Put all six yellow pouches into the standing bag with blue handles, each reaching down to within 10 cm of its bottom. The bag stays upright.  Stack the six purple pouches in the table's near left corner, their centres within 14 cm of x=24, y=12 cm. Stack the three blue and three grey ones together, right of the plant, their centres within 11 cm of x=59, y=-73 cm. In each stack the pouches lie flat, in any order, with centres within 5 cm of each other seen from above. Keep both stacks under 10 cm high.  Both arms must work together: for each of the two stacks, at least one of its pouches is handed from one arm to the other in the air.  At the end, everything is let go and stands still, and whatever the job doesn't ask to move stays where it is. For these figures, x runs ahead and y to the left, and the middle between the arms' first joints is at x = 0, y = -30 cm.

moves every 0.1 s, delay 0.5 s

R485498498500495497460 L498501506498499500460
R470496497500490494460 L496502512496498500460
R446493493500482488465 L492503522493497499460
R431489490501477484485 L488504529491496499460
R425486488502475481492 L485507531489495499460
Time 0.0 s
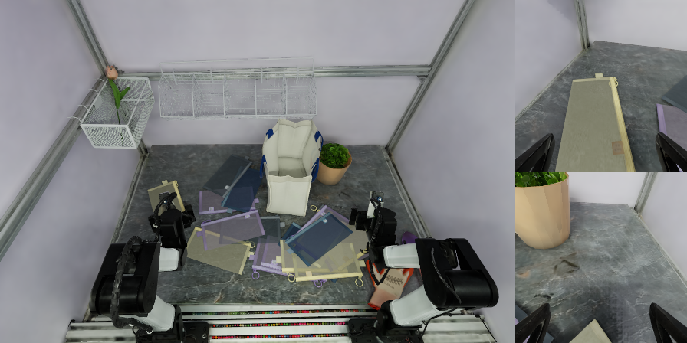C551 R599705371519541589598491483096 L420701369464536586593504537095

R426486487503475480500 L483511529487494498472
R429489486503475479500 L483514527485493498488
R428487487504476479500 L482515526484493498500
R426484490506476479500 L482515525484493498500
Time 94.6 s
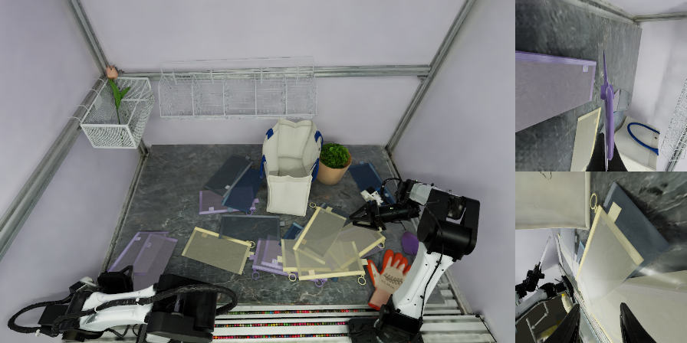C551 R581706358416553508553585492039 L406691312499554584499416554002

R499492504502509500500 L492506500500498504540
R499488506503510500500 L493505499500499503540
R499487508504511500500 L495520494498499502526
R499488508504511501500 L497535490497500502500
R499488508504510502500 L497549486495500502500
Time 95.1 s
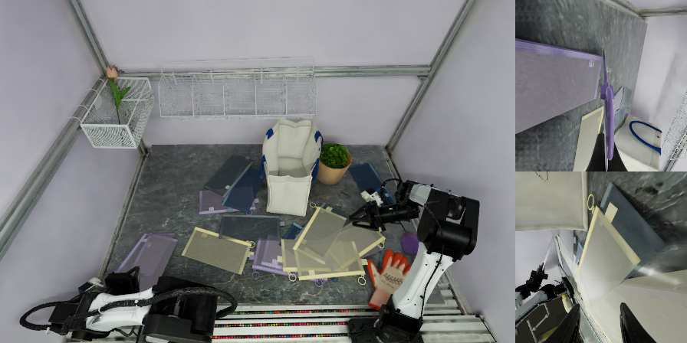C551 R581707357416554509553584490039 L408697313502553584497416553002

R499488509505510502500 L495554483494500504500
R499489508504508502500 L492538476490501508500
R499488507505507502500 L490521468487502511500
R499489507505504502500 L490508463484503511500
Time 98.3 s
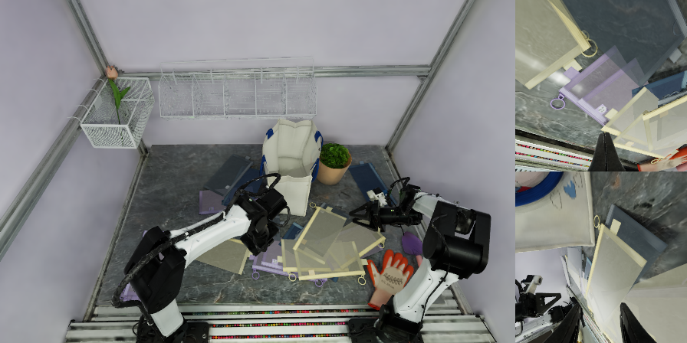C551 R581702359420553527550585481039 L507699331518598506574482564000

L523506505511494507500
L507503508509494506500
L498500510508494505500
L494500510507495505500
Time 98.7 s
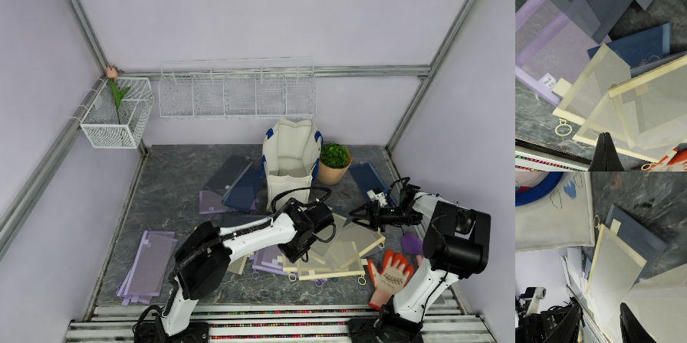C551 R581702359420553527550585481039 L532703328512598513577483562000

L494500510507496505500
L495499509506496504500
L496500509506497504500
L497500508505498503500
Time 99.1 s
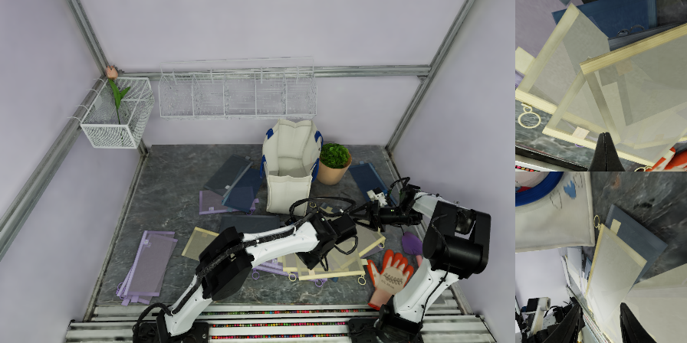C551 R581702359420553527550585481039 L542706326509598518576482562000

L497501505504499502500
L498501503503499502500
hold
hold
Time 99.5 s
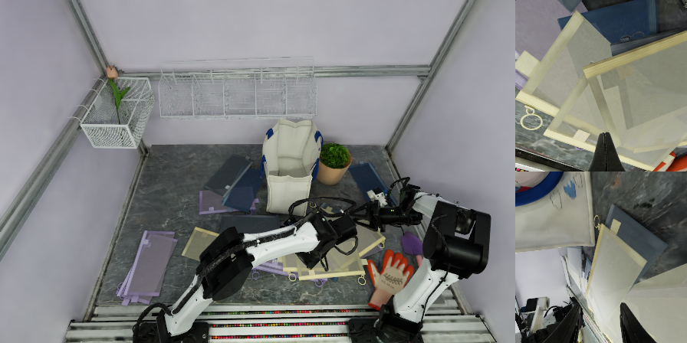C551 R581702359420553527550585481039 L541705327507598520575482563000

hold
hold
hold
L502508501499500501500
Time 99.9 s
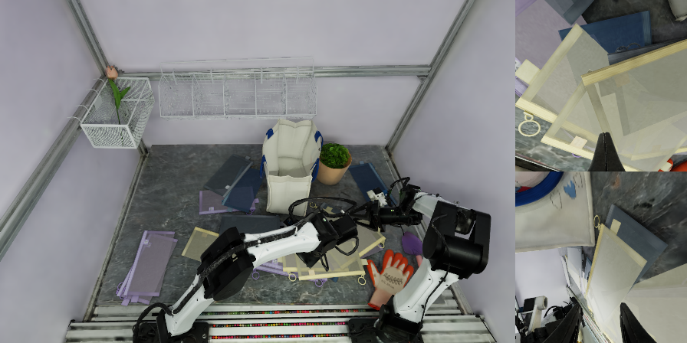C551 R581702359420553527550585481039 L540705329504597524575481564000

L503517502498500502500
L502519502498500503500
L501517501498500503500
L501508502
L502501502
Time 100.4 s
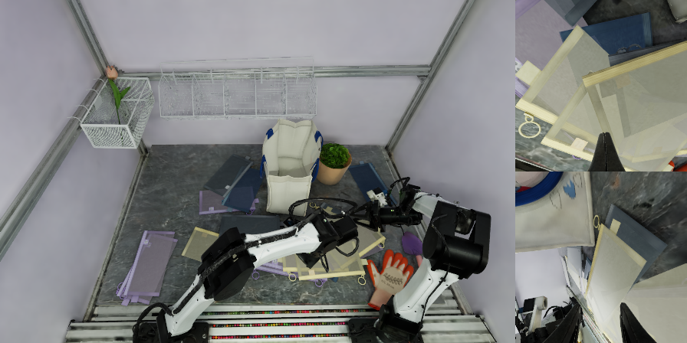C551 R581703359420553527550585481039 L540706329503597524575481564000

L501499502
L501499502
L501499502
L501499502
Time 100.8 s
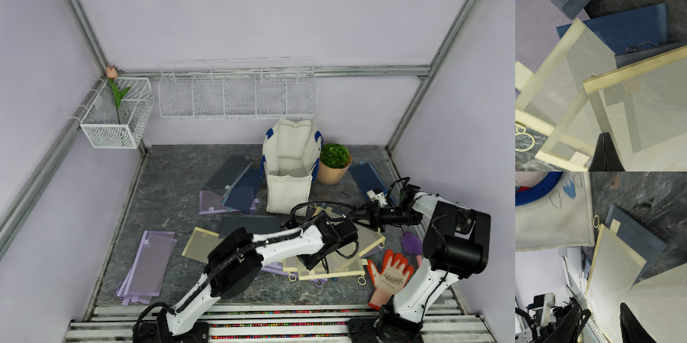C551 R581703359420553527550585481039 L540712329499597523575486564000

L502501501
L502502500
L501507500499500500500
L500512499498500502500
L499515499
L498517498
L498512498
L497509498
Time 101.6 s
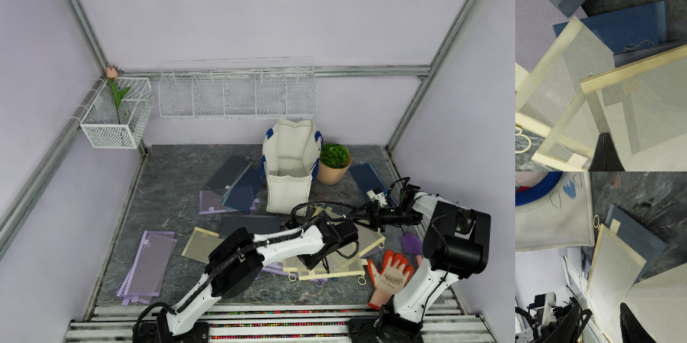C551 R581703359420553526550585481039 L541712329500597523575485564000

L496509497
L495509497
L495508497
L495508497
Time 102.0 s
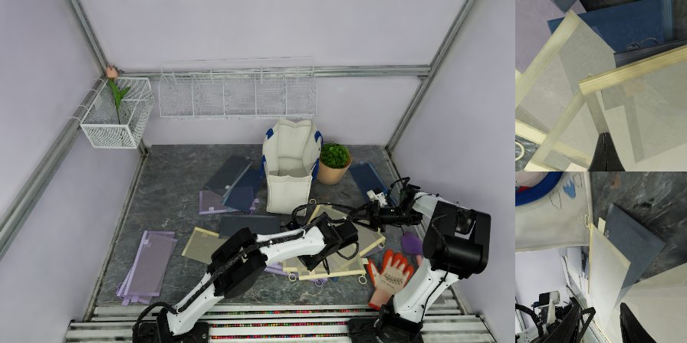C551 R581703359420553526550585481039 L541715329499597522575486564000

L495507497
L497505498
L498503498
L499502499
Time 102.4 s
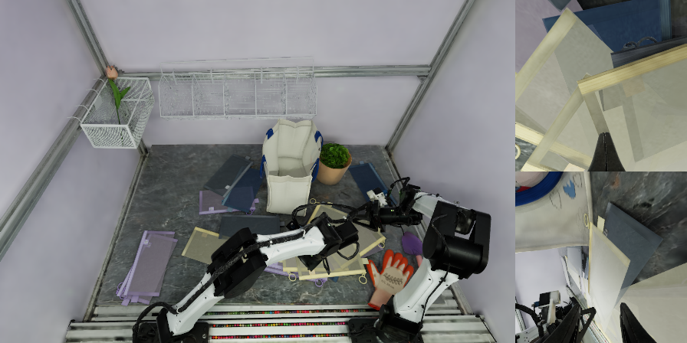C551 R581703359420553526550585481039 L541715330499597523575486564000

hold
hold
hold
hold
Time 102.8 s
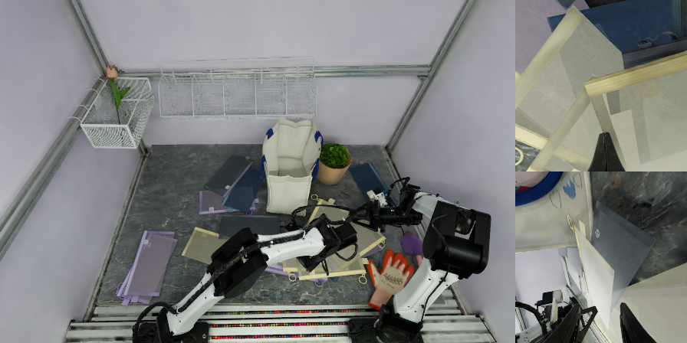C551 R581703359420553526550585481039 L540716329498598522576487564000

hold
L500495499
L501491497
L501478498
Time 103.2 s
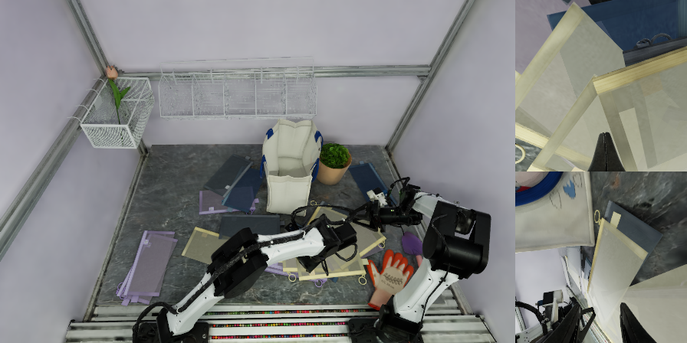C551 R581703359420553526550585481039 L540717329498598521576487564000

L501465498
L502467499
L501476498
L498486497
L500487498
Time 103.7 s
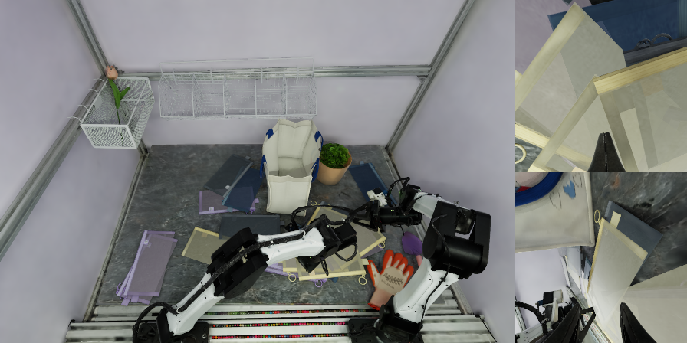C551 R581703359420553526550585481039 L540716328498598521576488564000

L502487499
L503488500
L503490501
L502491500
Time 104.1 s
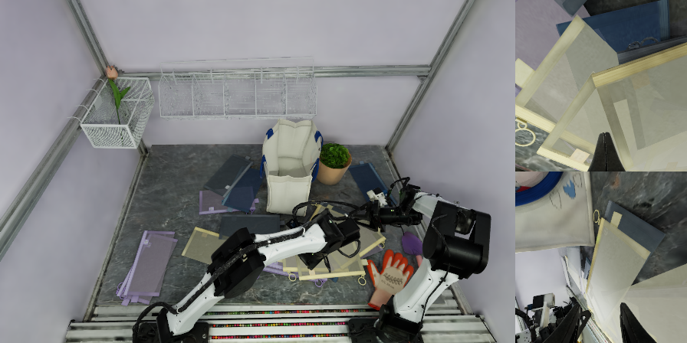C551 R581703359420553526550585481039 L540711329497598520576489564000

L503492500
L502493500
L502493500
L502494500
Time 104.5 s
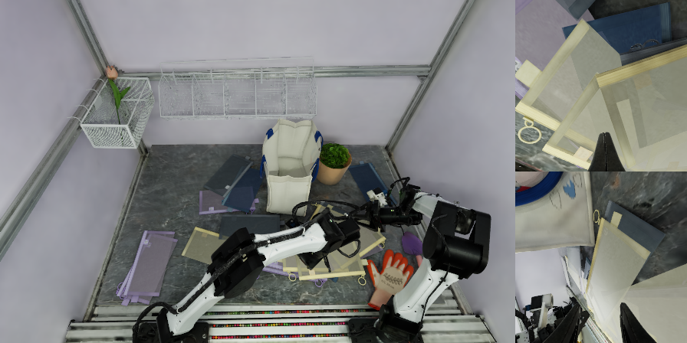C551 R581703359420553526550585481039 L540710328496598520576490564000

L502496500
hold
hold
hold
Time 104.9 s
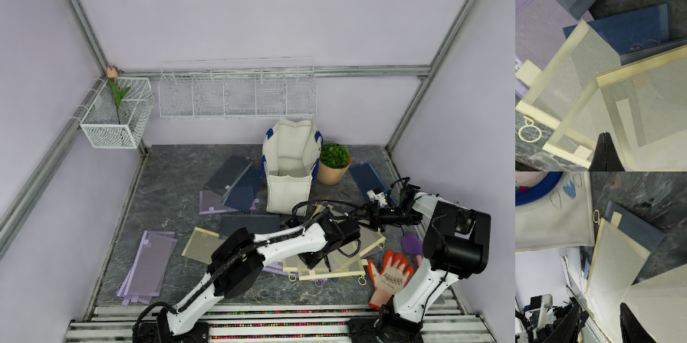C551 R581703359420553526550585481039 L540709328496598520576490565000

hold
hold
L504501508501499499500
L507501515501497498500
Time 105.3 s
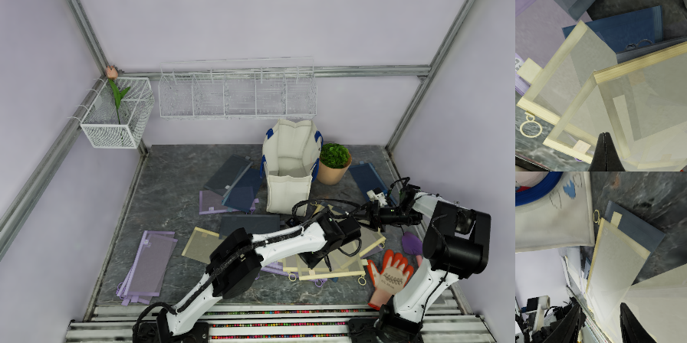C551 R581703359420553526550585481039 L540708328498598521575488565000

L506508514
L501521509499498503500
L494532505497498507500
L493534505497499508500
L493529505497499506500
L494522505498499505500
L494519505498499504500
